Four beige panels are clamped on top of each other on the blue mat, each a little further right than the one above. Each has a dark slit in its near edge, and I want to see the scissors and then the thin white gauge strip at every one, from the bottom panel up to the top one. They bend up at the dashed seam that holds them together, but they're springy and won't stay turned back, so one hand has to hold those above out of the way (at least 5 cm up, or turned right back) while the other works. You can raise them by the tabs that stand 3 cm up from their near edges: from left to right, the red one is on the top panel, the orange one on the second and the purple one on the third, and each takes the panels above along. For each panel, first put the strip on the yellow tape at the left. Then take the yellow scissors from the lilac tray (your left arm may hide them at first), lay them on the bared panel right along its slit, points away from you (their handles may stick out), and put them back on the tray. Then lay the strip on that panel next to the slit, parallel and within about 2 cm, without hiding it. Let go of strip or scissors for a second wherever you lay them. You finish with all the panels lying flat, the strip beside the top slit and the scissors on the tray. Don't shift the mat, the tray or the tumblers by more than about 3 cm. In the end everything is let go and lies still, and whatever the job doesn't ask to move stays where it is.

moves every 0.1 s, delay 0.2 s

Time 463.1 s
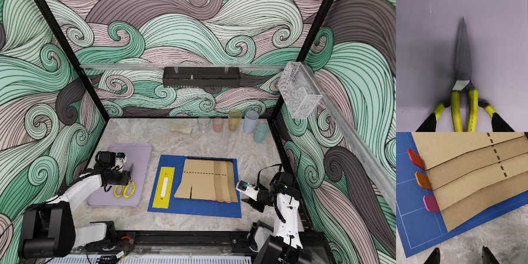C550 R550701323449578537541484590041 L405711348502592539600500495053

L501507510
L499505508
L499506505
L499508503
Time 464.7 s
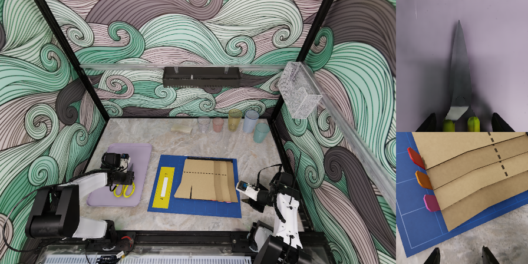C550 R551701323449578536541485590041 L406719352502591540600501495053

hold
hold
L500500500500501500468
L500500500500501500468
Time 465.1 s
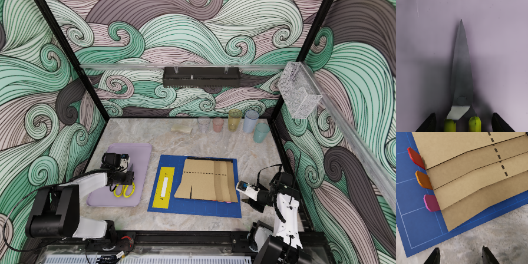C550 R551701323449578536541485590041 L406719352501592540600501495053

L500500500500501500481
L501500499500501499487
L501500499500501499487
L501500500500501499487
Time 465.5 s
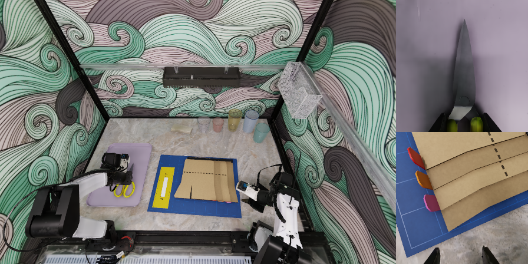C550 R551701323449578536541485590041 L406719352501592540600501495034

hold
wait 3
L501490500
L501479499
L502466499
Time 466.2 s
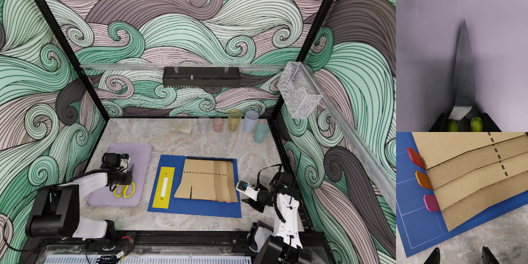C550 R551701323449578536541485590041 L406719352501592540600501494034

L502453502
L510453502503499501490
L518462496
L529478487501498501490
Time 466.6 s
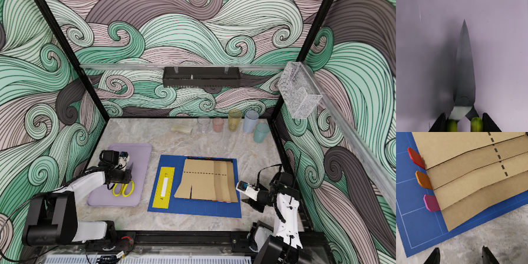C550 R551701323449578536541485590041 L407711352503592540600499493034

L531487484501496502490
L532490486502494502490
L531494486503492502490
L529496486503491502490
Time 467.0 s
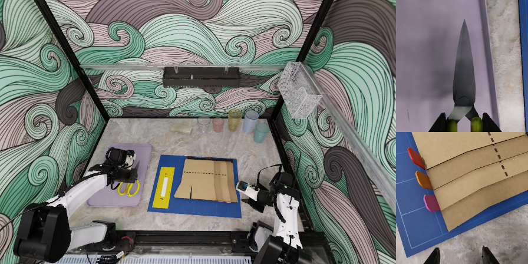C550 R551701323449578536541485590041 L421705348507591541599498486034

L529495487504490502490
L528493489505490502490
L529493491506490501490
L528493492506490501490
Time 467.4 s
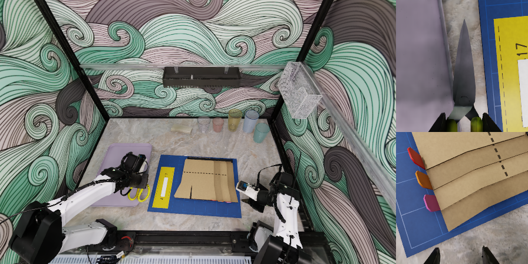C550 R551701323449578536541485590041 L434705341507591540599499485034

L529493493506490502490
L531491495506490501490
L534488498507490501490
L535487499508490500490
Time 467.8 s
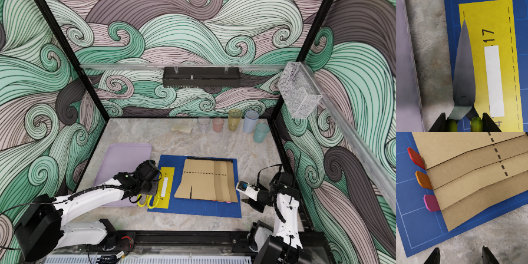C550 R551701323449578536541485590041 L446707335506591540599500485034

L535488498508490500490
L534488497508490500490
L534488497508491500490
L534488496508491500490
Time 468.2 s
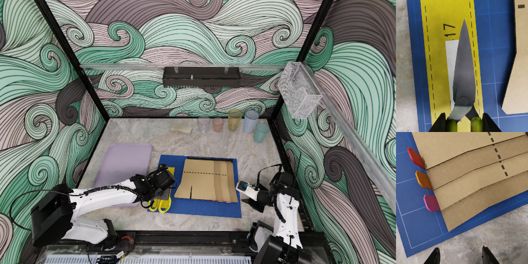C550 R551701323449578536541485590041 L460707331505590542599501486034

L534489496509492500490
L534489496509492501490
L534489496508492501490
L534489496508493501490
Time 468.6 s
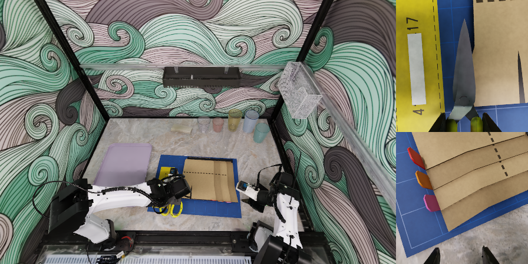C550 R551701323449578536541485590041 L472707327505590544599500487034

L531490497508493501490
L519491500508494502490
L513496503508494502490
L508499505508494502490
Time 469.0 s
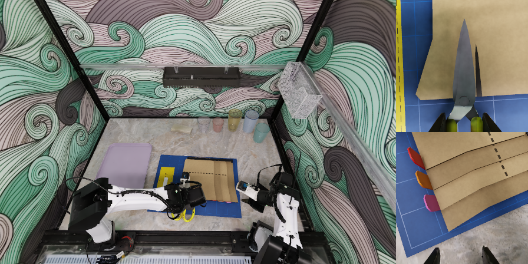C550 R551701323449578536541485590041 L485708322506589546599500489034

L509500506507495502490
L507500507507496501490
L504499509507496500490
L502498510507497500490
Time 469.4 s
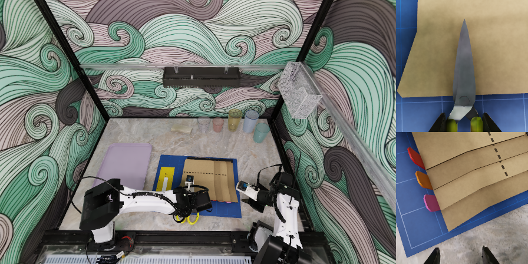C550 R551701323449578536541485590041 L489711321503588547600501491034

L501497510507497500490
L499499510507497501490
L497500510507497502490
L495500509507497502490
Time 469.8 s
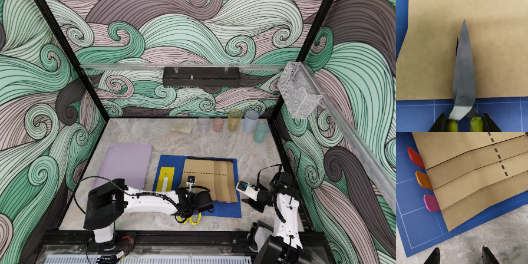C550 R551701323449578536541485590041 L491713321504588547600500492034

L494501509506497503490
L494500509506497503490
L494499509506497502490
L494497508506498502490
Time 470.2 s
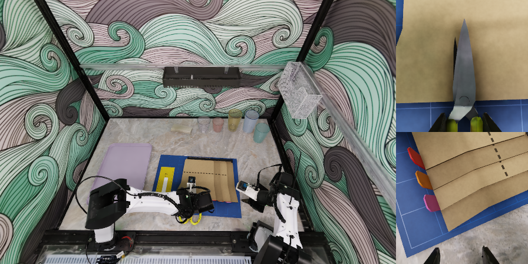C550 R551701323449578536541485590041 L491714322504588547600500492034

L494496508506498502490
L495494508506498503490
L495494508506498503490
L495494507506498502490
